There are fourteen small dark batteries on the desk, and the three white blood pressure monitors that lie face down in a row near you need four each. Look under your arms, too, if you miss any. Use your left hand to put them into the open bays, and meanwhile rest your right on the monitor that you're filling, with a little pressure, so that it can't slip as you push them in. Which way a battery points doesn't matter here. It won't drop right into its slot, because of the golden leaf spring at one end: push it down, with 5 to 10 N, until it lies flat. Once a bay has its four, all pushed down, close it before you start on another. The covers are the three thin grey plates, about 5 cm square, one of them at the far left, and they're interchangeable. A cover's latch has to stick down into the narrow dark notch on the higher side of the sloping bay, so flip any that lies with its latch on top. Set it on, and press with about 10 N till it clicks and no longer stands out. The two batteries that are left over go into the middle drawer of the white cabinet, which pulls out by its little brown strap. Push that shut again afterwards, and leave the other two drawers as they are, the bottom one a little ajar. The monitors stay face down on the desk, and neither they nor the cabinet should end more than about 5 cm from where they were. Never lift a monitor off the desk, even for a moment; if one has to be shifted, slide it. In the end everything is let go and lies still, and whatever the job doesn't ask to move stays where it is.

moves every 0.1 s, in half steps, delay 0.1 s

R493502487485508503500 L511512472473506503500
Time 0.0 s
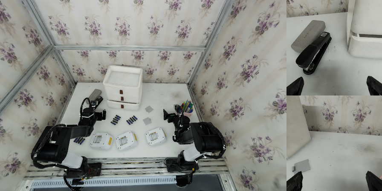C550 R555692375481517597598502519096 L420701377499547588600507497095

R487506474472516505500 L524524445444514505500
R449492453473520512500 L552524424422526512500
R420496442474522518500 L577524415412538515500
R396516432471520523460 L595546404403546517467
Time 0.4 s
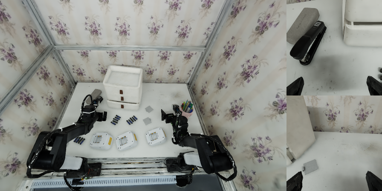C550 R547687370480520596598507519096 L425701373503565576599509489095

R397520433472524526460 L594562394397546520467
R397516433474526529460 L582568406407542519482
R396504437478528531460 L570560420418538516500
R391504437477526533460 L545546445443526512500
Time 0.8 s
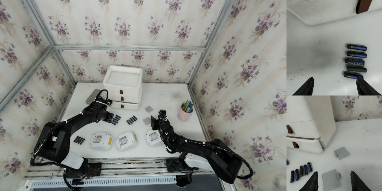C550 R522689356473531591596520521039 L442707364511590541592507462063

R389504436477526533470 L529534468464518507500
R388506435476524535486 L512520479479510504500
R384506433476522535500 L504508489487506502500
R382508432476522535500 L503498495493504501500
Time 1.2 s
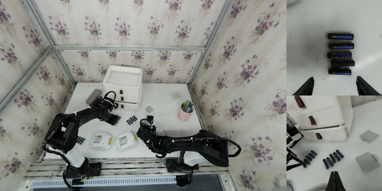C550 R498690343469539587592537516000 L446713359509597523588503453063

R381508431476520535500 L504494497
R379508430477520533500 L504496497
R379508430475518532500 L504496497
R377508429475518532500 L503498499
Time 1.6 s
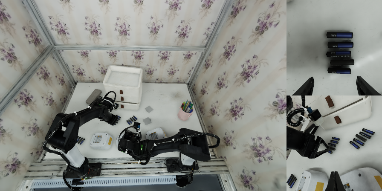C550 R476691332465544583585553508000 L446713359509597522588502452063

R377508429476516530500
R388510437479514529500
R399514443482514529500
R435520464486512522500
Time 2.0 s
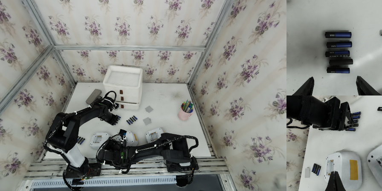C550 R450692318458548577572569496000 L447712359510597520587501451063

R460526478488510516500
R489520491493508508500
R496512495496506503500
R497502498
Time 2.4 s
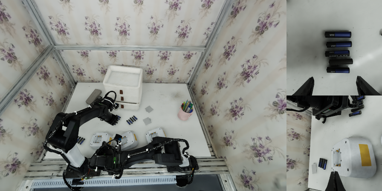C550 R443695314456549575565575489000 L447712359510597520587501451063

hold
hold
R500506500
R500506500
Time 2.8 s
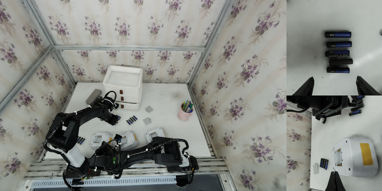C550 R442695314456549575564576487000 L447712359510597520587501451063

R502504501
hold
hold
hold
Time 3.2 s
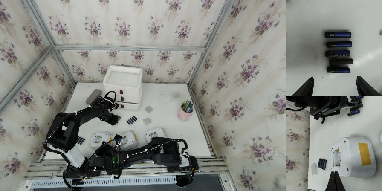C550 R442696314457550576565575487000 L447712359510597520587501451063

hold
R491512509 L503512495493502505500
R480528516502502505500 L504526489482504511500
R478542520 L504536489481506513500
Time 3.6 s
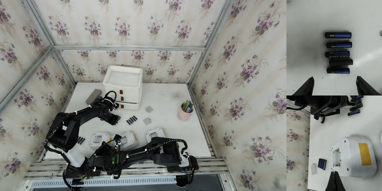C550 R442697314457550576565575487000 L447713359509598519587501451063

R480546523503502504500 L502540488482506511500
R486532522 L497534485488504509500
R491522516 L492528489492502507500
R494514510502500501500 L493516492495500504500
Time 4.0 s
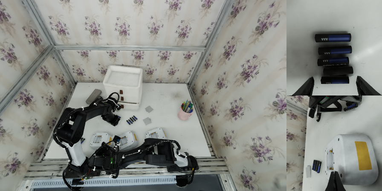C550 R440704316458550576565575487000 L448719359507599511586500449063

R498516508 L494510494
R501514507 L494506494
R501510507 L494504494
R503506506 L494506494
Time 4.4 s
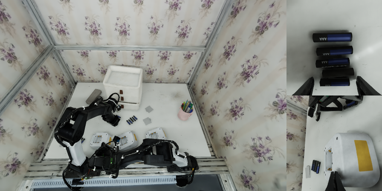C550 R439706316458549576564575487000 L448720358506599510586500449063

R503506506 L494506494
R503506506 L494504494
R503506506 L494504494
R504508505 L497504494
